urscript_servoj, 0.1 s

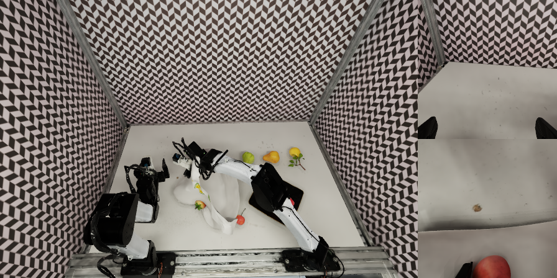R joints 49 141 120 -37 -9 -16, 368 170 48, 21 47 -86, 92 -38 2, 37. L joints -2 90 13 72 -9 -1, 373 320 142, 99 12 -10, 12 -99 1, 92. Camera -108 65 889, 63 0 -77, -2 -100 -2
servoj([0.8609, 2.4671, 2.0889, -0.6510, -0.1637, -0.2878]) # right
rq_move(151) # right
servoj([-0.0312, 1.5637, 0.2257, 1.2507, -0.1568, -0.0150]) # left
rq_move(0) # left

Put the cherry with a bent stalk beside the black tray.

servoj([0.8617, 2.4797, 2.0990, -0.6526, -0.1624, -0.2865]) # right
rq_move(255) # right
